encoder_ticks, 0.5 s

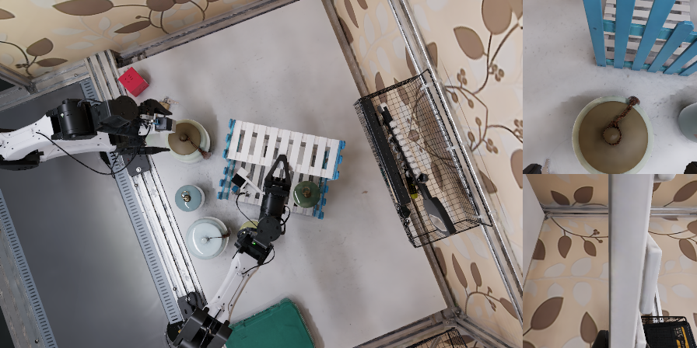R joints 36 106 66 41 -20 -90, 408 65 272, 55 83 2, -1 -2 100, 11. L joints -7 32 53 -71 12 13, 152 252 228, 60 -28 -75, -42 -91 0, 90. Camera 326 3 1296, 2 5 -100, 93 -36 0
2462,3253,2795,2516,1815,1024,11,1968,2407,2649,1238,2181,2197,90

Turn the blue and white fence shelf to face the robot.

2542,3275,2827,2495,2160,1018,0,1968,2407,2649,1238,2181,2197,90
